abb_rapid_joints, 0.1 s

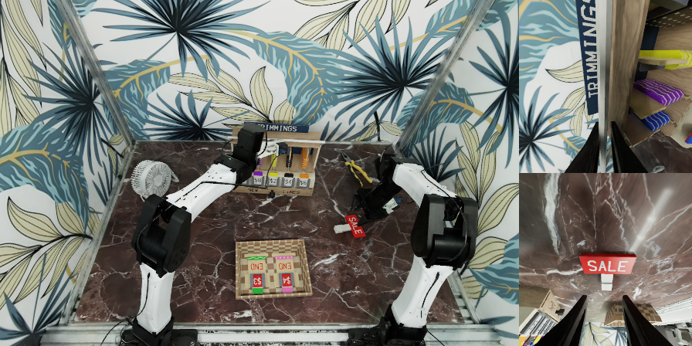R joints -6 113 86 -68 -17 71, 350 -284 65, -6 32 -95, -98 -22 -1, 43. L joints -31 116 96 -5 -25 78, 547 66 227, 91 -7 -40, -41 0 -91, 13. Camera -115 58 879, 62 -2 -78, -1 -100 2
T_ROB_R: MoveAbsJ [-5.5,112.6,85.7,-68.1,-17.2,71.5], vmax, fine, tool0;
T_ROB_R: g_MoveTo 43.4;
T_ROB_L: MoveAbsJ [-30.9,115.6,96.5,-5.4,-25.3,77.6], vmax, fine, tool0;
T_ROB_L: g_MoveTo 13.0;

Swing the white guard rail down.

T_ROB_R: g_MoveTo 43.7;
T_ROB_L: MoveAbsJ [-32.2,111.3,85.3,7.4,-27.8,80.3], vmax, fine, tool0;
T_ROB_L: g_MoveTo 12.5;
